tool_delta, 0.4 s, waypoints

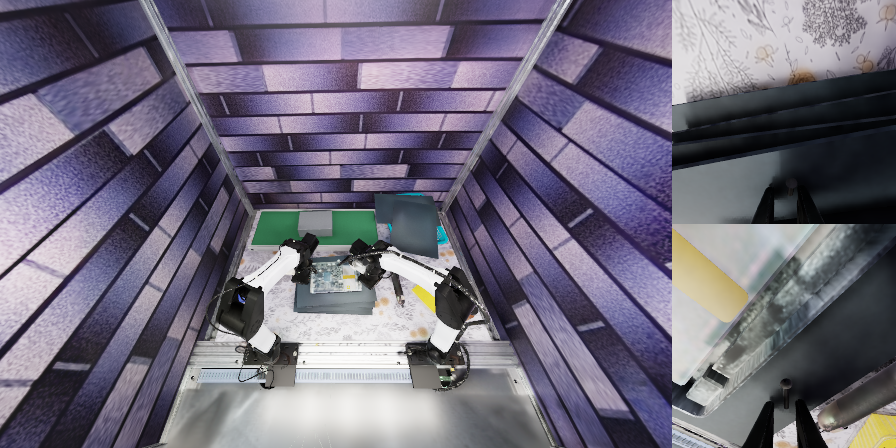R 129 814 334, 2 100 -2, 69 0 72, 16. L -146 818 356, -2 100 0, 13 0 99, 16. Camera 920, -1 78 63, 100 2 0

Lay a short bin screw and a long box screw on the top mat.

R510554429498509499501 L543518430495501501501
